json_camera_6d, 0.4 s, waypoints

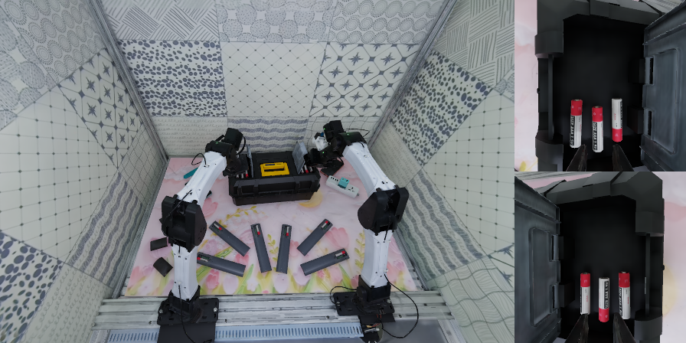R 236 -32 917, -34 29 89, 94 13 32, 18. L -74 -2 888, 18 26 95, 96 -26 -11, 19. Camera 877, 2 -65 -76
{"right": {"position": [0.236, -0.032, 0.917], "rotation": [0.018, -0.948, 0.319, 0.939, 0.126, 0.321], "gripper": 0.018}, "left": {"position": [-0.074, -0.002, 0.888], "rotation": [-0.217, -0.930, 0.298, 0.960, -0.259, -0.109], "gripper": 0.019}}

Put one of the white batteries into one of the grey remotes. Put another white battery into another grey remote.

{"right": {"position": [0.226, -0.019, 0.954], "rotation": [0.026, -0.932, 0.362, 0.926, 0.159, 0.344], "gripper": 0.018}, "left": {"position": [-0.069, 0.010, 0.921], "rotation": [-0.208, -0.925, 0.316, 0.965, -0.247, -0.087], "gripper": 0.018}}
